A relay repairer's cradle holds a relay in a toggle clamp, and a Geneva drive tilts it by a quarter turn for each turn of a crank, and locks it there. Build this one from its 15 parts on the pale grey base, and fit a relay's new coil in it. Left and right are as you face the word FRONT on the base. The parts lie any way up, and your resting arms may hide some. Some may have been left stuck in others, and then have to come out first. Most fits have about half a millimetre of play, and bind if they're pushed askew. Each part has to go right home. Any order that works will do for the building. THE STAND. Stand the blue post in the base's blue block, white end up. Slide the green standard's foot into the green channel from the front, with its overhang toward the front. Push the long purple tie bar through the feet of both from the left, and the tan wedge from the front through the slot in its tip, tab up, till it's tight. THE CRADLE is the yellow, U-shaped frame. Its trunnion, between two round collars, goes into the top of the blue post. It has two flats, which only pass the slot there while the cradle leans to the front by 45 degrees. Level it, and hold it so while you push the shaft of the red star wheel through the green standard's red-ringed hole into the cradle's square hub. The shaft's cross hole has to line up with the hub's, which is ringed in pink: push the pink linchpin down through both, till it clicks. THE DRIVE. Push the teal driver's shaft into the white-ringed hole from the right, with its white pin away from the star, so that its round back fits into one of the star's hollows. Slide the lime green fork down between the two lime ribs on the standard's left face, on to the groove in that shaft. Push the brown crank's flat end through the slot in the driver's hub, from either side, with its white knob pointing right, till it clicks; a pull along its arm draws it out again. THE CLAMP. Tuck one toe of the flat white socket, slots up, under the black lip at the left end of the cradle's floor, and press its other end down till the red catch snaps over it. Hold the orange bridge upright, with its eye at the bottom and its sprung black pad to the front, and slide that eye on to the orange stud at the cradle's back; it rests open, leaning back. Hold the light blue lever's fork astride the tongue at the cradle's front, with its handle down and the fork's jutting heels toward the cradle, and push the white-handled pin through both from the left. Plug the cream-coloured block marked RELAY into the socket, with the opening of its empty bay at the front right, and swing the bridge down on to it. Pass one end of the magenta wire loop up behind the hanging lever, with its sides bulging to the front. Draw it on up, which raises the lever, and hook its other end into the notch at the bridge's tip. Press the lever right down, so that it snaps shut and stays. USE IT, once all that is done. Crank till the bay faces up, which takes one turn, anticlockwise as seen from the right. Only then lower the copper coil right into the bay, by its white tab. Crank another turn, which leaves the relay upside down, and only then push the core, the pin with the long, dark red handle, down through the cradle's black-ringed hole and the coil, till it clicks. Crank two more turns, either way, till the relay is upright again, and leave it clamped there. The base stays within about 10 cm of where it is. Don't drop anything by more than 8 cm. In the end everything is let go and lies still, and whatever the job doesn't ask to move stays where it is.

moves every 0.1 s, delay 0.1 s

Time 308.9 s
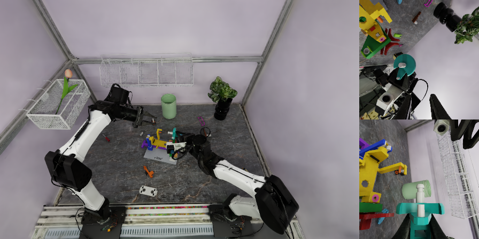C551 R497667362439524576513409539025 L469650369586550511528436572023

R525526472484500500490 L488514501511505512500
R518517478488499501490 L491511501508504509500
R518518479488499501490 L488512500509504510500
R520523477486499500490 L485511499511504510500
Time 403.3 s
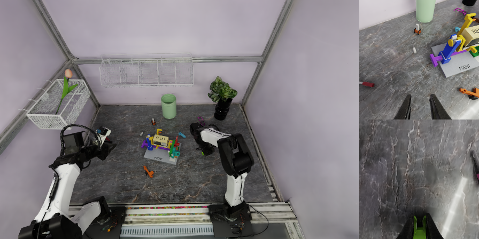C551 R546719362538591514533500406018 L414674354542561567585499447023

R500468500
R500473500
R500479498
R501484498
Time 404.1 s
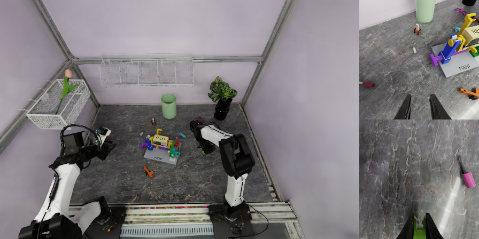C551 R546713362539591511533497406018 L414674354542561567585499447023

R499491502
R500496501
hold
hold
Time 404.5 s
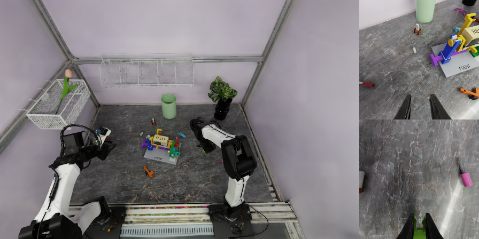C551 R546711362538591513533500406018 L414674354542561567585499447023

hold
hold
R497488498498500506490 L500500500500500500519
R493476497496499512490 L500500500500500500519
R485464498496499518490 L500500500500500500510
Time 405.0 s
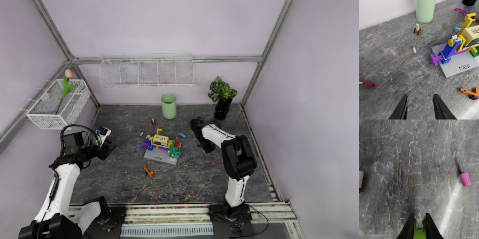C551 R546709362537592513533499406018 L414674354542561567585499447037

R479459498497499522490
R479469495495498520490
R473475492494498520490
R467478493493498521490
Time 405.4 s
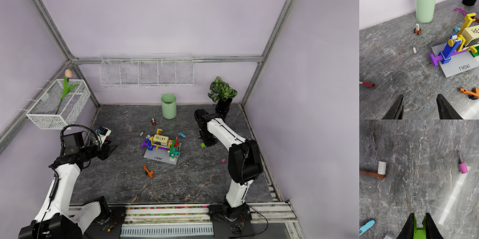C551 R541696364521597514533507406018 L414674354542561567585499447042

R465479495494498520490
R460479497495498520490
R457483497494499520490
R456486497493499520490
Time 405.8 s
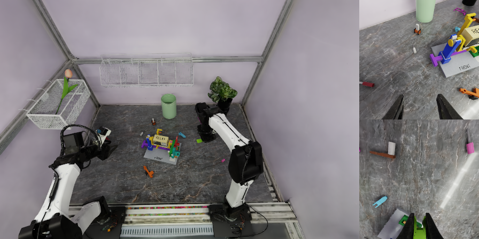C551 R533687365503599513533511406018 L414674354542561567585499447042

R452487499493499520490 L507493501501503500500
R450489499492499520490 L514485503501505500500
R449488500492499520490 L519478504502507500500
R448487500492499521490 L527474508505510500500
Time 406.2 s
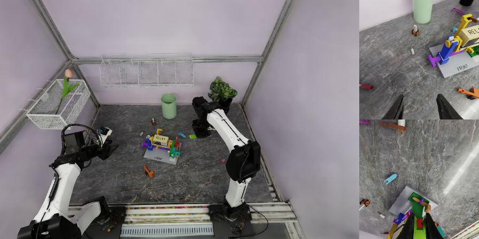C551 R521679366486598512532516407018 L416672355545560566583500444042

R449486500492499521490 L532476509506511500500
R449486499492499521490 L537478510507513500500
R461493498493500516490 L524482510506508500500
R461493499493499516490 L524480512507508500500
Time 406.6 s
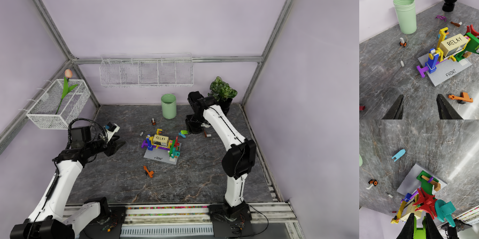C551 R509672367469595510530520407018 L428666356554557562574502433042

R460491501493499517490 L528479512508510500500
R454486504494499519490 L536477513509514500500
R452485504494498521490 L539476513510515500500
R453485504494498522490 L540475512510515500500
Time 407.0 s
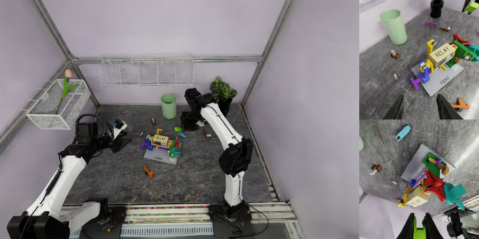C551 R500666368457590508528521406018 L438662358562554557565506424042

R455486505495498522490 L540475511511516500500
R460488507495498522490 L541474510511516500500
R464489508496498523490 L541475510511517500500
R466490509497498523490 L543475510511517499500
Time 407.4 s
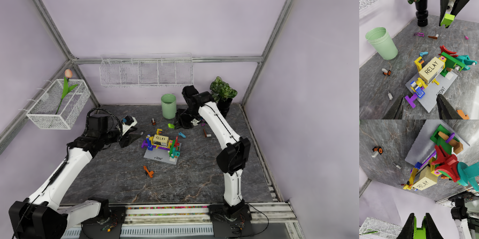C551 R492661368442581505525523406017 L451656361571551549551511415042

R474494508497498520490 L542476509510517499500
R481497505497498517490 L539478508510516499500
R486495504498498515490 L533479507509514499500
R489493503499499513490 L528482505508512499500
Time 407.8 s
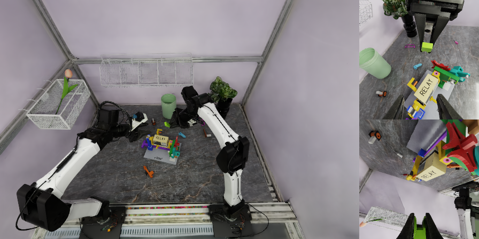C551 R486660369432573502522523405017 L464651363578548540536517408042

R492490503500499512490 L520486504506509499500
R493488502501499510490 L517489503505508500500
R493489502501499509490 L515491503504507500500
R493490502501499508490 L515493502503506500500
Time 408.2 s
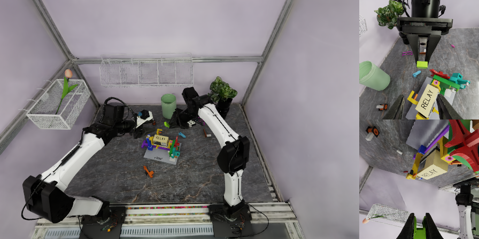C551 R486661369429570501521523405017 L471648364582546536529522407042

R494492502501499507490 L514496500502506500500
R495493502501499506490 L513497500501506500500
R497495501501499504490 L512496501501505500500
R498497500 L512496501501505500500
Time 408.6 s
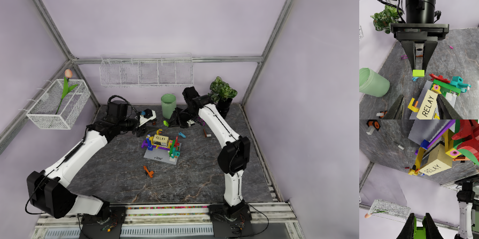C551 R484659370425566501520524405017 L474647365583545533524523406042

L510496500501505500500
L507497499501504500500
L504498499
L503498498
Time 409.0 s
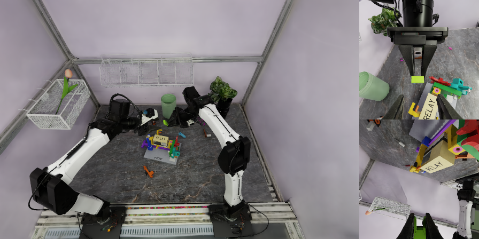C551 R484658370424565501520525405017 L476646365584545531522524405042

L503498499
L504498499
L503499499
L502500499
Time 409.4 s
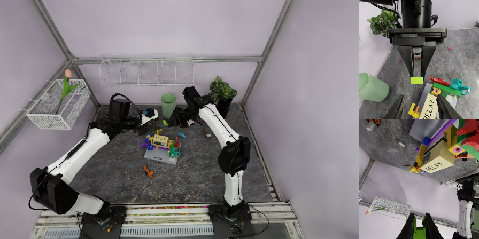C551 R484658370424565501520525405017 L477646365584545530521525405042

hold
hold
hold
L505500505500499500500
L509499510501498500500
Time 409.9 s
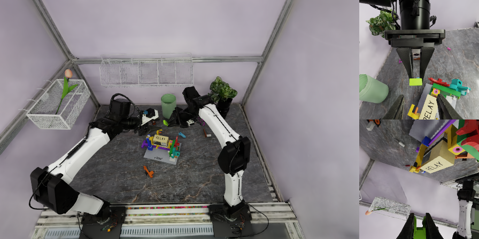C551 R484658370424565501520525405018 L477646364584545529520524405042

L508499510
L508500511501497500500
L506500511501496500500
L507499511502496500500
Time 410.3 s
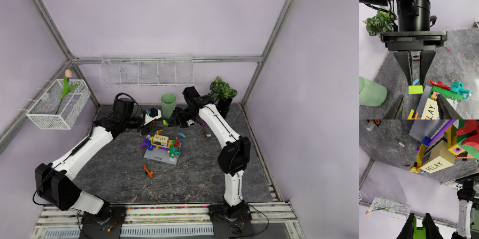C551 R484658370424565501520525405018 L480647366585545528518524405042

L504499509502496500500
L504500508502496499500
L504500508501496499500
L506503507501497500500
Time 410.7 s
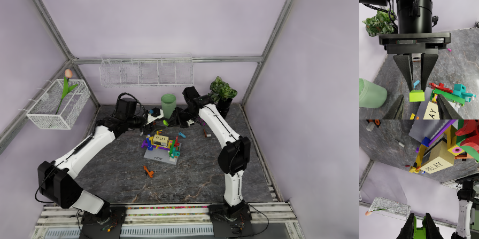C551 R484658370424565501520525405018 L482647367585545528518524405042

L505505507500497500500
L502504507500497500500
L500501507500496500500
L499500506501496500500
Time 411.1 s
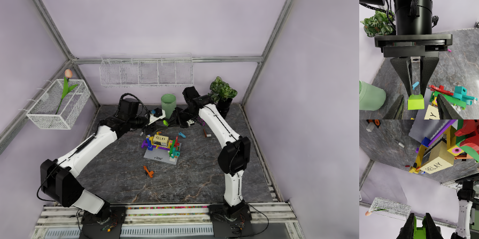C551 R484658370424565501520525405018 L484649367585545527518524405042

L499500506501496500500
L499500506501497500500
L499501504
L499501503
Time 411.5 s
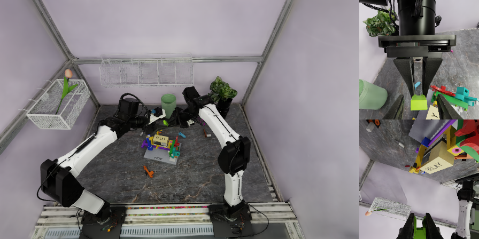C551 R484658370424565501520525405018 L484648368584545529520525405042

L499502502
L499502500
L499502500
L499503500
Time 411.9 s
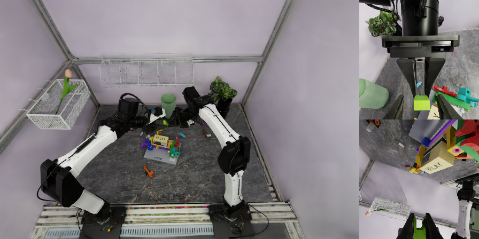C551 R484658370424565501520525405018 L484648368584545531521525405042

L500503499
L500502499
L500502500
L500502500
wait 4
L499500499500500500460
L499500499500500500460
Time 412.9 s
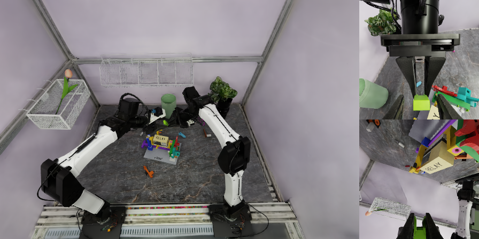C551 R484658370424565501520525405018 L484649369584545530521525405031

L500500499500500500480
L500500499500500500483
L500500499500500500483
L499500499500500500483
L500499499
L499499499
L500499499
L499499499
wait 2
R500499500500500500514
R500499500500500500514
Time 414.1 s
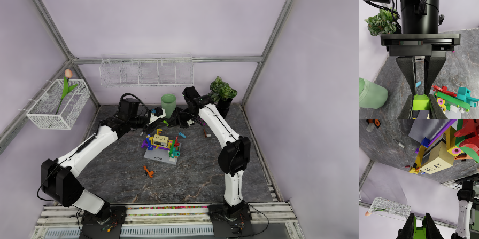C551 R484658370424566501520525405018 L484649369584545530521524405018

R500499500500500500512
hold
L500498500
L500498500
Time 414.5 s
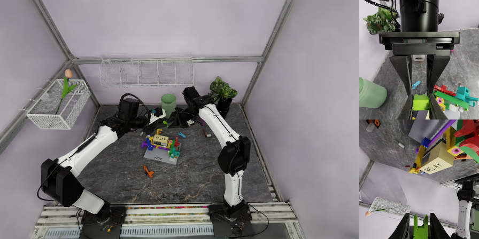C551 R484658370424566501520525405030 L484649368584546530521523405018

R507494499 L500498500
R514488497499499500500 L500498500
R518483499 L500497501
R519482501501499501500 L500497501
R512491499 L500497500
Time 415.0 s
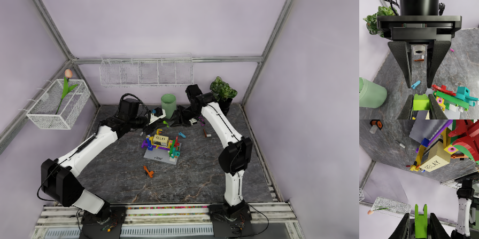C551 R488654370425566502519525405030 L484649368584546530521524405018

R505501497 L501497500
R501503497 L501498500
R499502499 L500498501
L500498501
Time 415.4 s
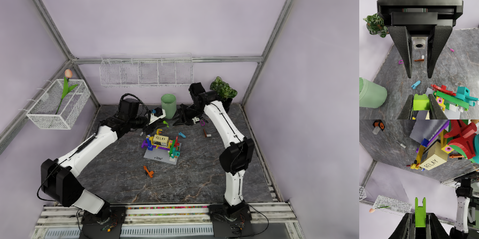C551 R490653369425566502519524405030 L484649368584546530521524405018

L500498501
R499502501 L500498500
R499502502 L500498501
R500503502 L500498501
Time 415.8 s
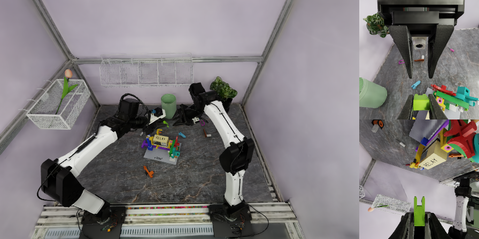C551 R490652369424565501520525405030 L484649368584546530521524405018

R500503502
R500504502
R500504502
R500504502
R500503501
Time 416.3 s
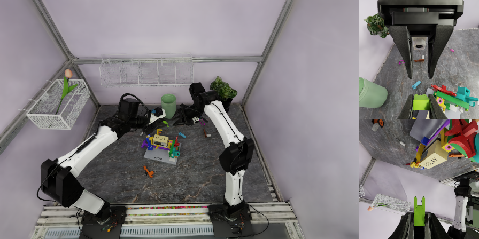C551 R490652369424565501521525405030 L484649368584546530521524405018

hold
hold
hold
R500499498504497497500 L499498496497504503490
R501499497508493494500 L498497491494508506490
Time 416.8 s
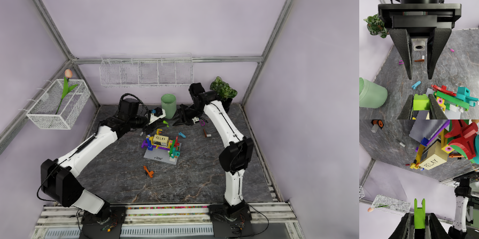C551 R490653369424565500521525405030 L484649368584546530521524405018

R503499497514490490500 L502510480490514510490
R507502498517488488500 L505533470485518514490
R506506496513490489500 L504543472484514513490
R506507495513489489500 L504550469484514513490
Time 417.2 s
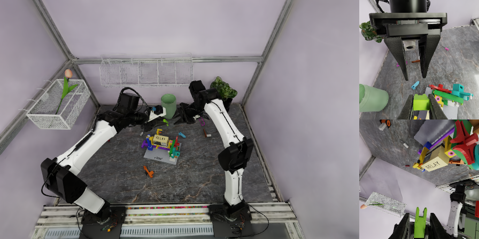C551 R492651370428569503529535411030 L485646365583551521510524404018

R508508495514489489500 L504547466485514512490
R508507496515490490500 L505543467487514511490
R511508494517489489500 L505548466486515512490
R514509492519487488500 L504551464485517513490
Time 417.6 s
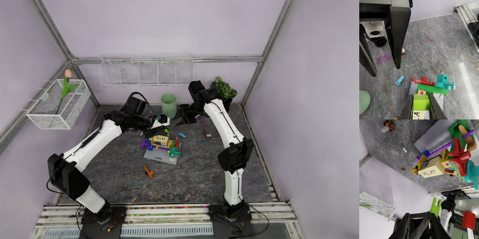C551 R494654369433574504541541418030 L487656358579561507496517402018

R511501493518489491500 L502544470486514511490
R514497497523488491500 L501542476486513511490
R518499499526488491500 L500539483488512510490
R522504497528486489500 L500529487490509508490
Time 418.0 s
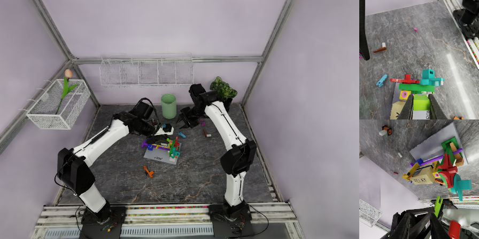C551 R498658366440579506553546429030 L488667352572569493482508402018

R525504497529485489500 L499521488491506505490
R526504499530484488500 L498512488493504503490
R526506499530484488500 L499508490494502502490
R528507500530484488500 L499508491494502502490
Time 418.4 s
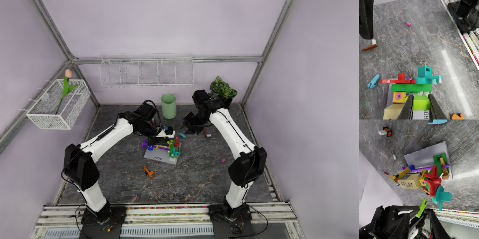C551 R505662362446583513568552448030 L488671351569571487477504403018

R529508500530485488500 L499508491494502502490
R529506501531485488500 L500507492494501502490
R528506501531484487500 L500506494495501501490
R528505502531484487500 L501503496497501500490
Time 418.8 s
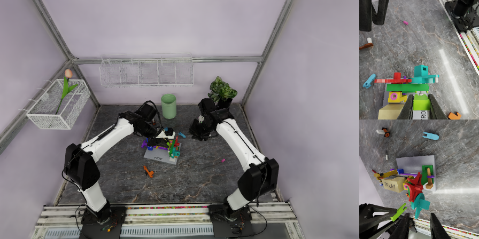C551 R513668357452584523579553471030 L488673349567572484476501403018

R527505503531484487500
R527505503530484487500
R525504503530484487500
R524503503530484488500
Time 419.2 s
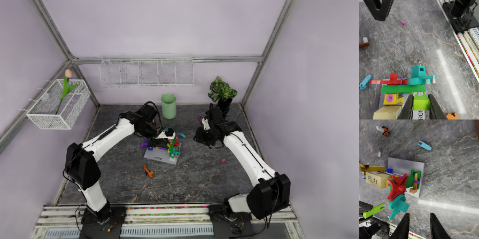C551 R522673354456583534588548496030 L488673348567572482475499403018

R522502503530485488500
R515497506524489491500
R512495507524489491500
R511495508523489491500
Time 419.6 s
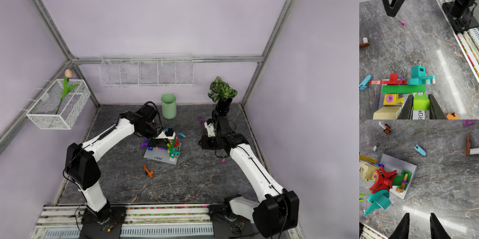C551 R528677352458579544590539517030 L488673348567572482475499403018

R512498505520491492500
R511496505521490492500
R509495505522490492500
R507495504521489493500
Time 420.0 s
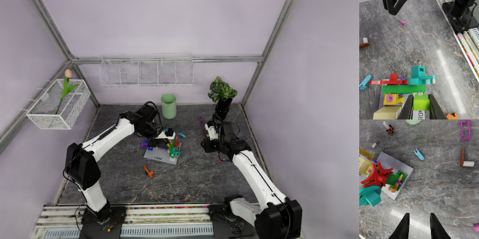C551 R532679352458575551590529532030 L488673348567572482475499403018

R505494504523488492500
R505492505525487491500
R504492504524487491500
R503490505522488492500
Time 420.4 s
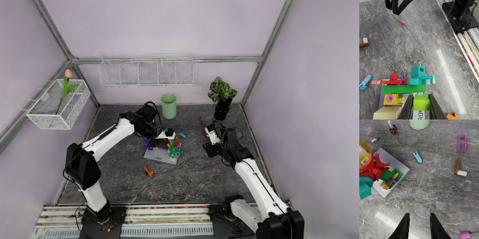C551 R535680351458570558588515545030 L488673348567572482475499403018

R500489506517492494500
R498490506513495497500
R498491505509497499500
R499492504508499500500
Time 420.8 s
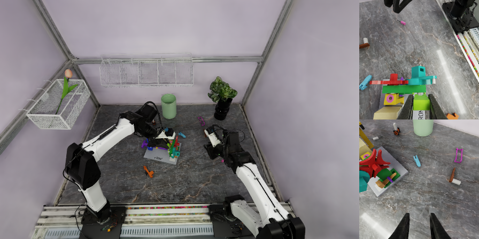C551 R536680351457566562585505553030 L488673348567572482475499403018

R499493503507499500500
R499493503506499500500
R499494503505500501500
R499496503503500501500
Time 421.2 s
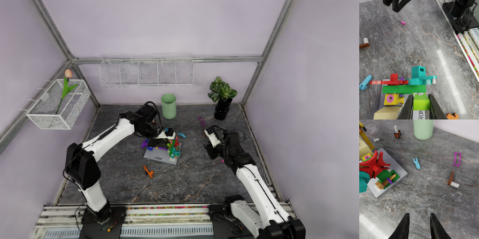C551 R535678352457563564584502554030 L488673348567572482475499403018

R499499501
hold
hold
hold
